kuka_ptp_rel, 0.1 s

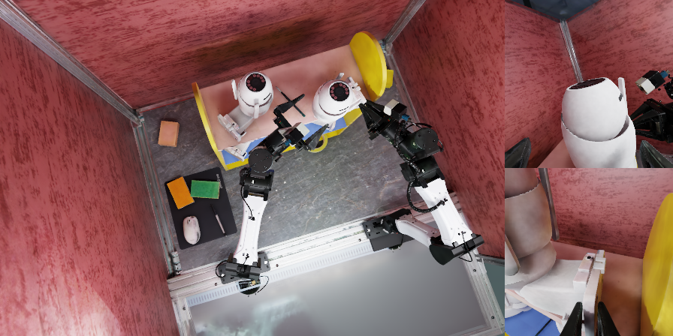R joints 8 71 73 -2 -19 1, 398 -189 448, 90 44 -1, 44 -90 1, 11. L joints -25 100 107 12 41 3, 393 -9 544, 37 -90 24, -87 -42 -26, 91. Camera 186 209 1328, 14 -4 -99, -29 -96 0

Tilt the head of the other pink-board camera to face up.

R: PTP_REL {A1 -0.20, A2 -0.12, A3 -0.01, A4 0.09, A5 -0.05, A6 0.09}
R: GRIP(0.0)
L: PTP_REL {A1 -0.01, A2 -0.03, A3 0.05, A4 -0.18, A5 -0.01, A6 -0.06}
L: GRIP(91.3)
